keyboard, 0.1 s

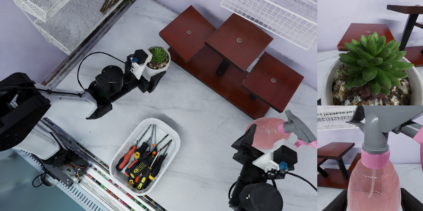R 282 517 85, 51 10 85, 86 4 -51, 77. L -10 616 347, 74 21 64, 65 0 -76, 81. Camera 759, 0 95 31, 100 0 0

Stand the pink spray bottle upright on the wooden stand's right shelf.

R> d14 r11 w16 i1 q4 x11 L> d6 r31 w6 i2 l2 x16
